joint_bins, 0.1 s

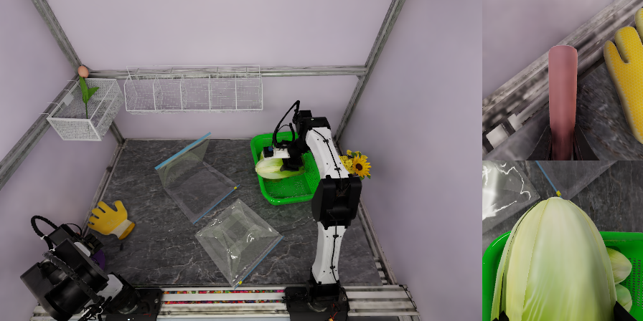R joints 3 120 119 -80 -25 -97, 429 -211 192, 12 44 -89, 97 15 20, 67. L joints 52 74 18 1 -1 0, 173 518 18, 36 45 -82, 78 -62 0, 18. Camera -127 -65 894, 63 0 -77, -1 -100 -1

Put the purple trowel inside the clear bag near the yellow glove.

123 127 121 132 128 123 75 128 128 128 128 128 128 0
